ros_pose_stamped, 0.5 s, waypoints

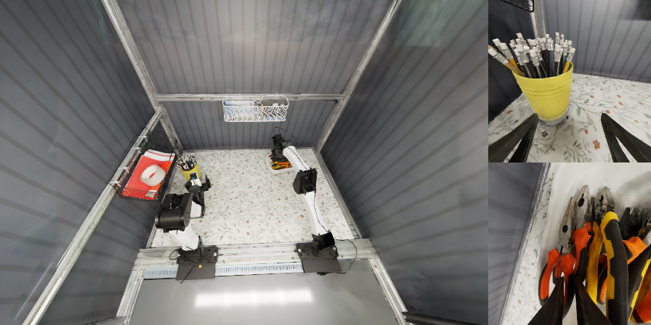R 593 -201 71, 42 -11 -90, -84 -43 -34, 13. L 401 344 117, 96 21 -16, 22 -97 4, 89. Camera -119 76 884, 64 -2 -77, -4 -100 0
right_pose: {position: {x: 0.5929, y: -0.2009, z: 0.0710}, orientation: {x: -0.817, y: 0.531, z: -0.212, w: 0.068}}
right_gripper: {position: 0.0134}
left_pose: {position: {x: 0.4009, y: 0.3438, z: 0.1173}, orientation: {x: -0.754, y: -0.096, z: -0.647, w: 0.059}}
left_gripper: {position: 0.0888}

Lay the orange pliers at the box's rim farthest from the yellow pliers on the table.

right_pose: {position: {x: 0.5885, y: -0.2034, z: 0.1072}, orientation: {x: -0.795, y: 0.519, z: -0.309, w: 0.057}}
right_gripper: {position: 0.0000}
left_pose: {position: {x: 0.4010, y: 0.3437, z: 0.1174}, orientation: {x: -0.754, y: -0.096, z: -0.647, w: 0.059}}
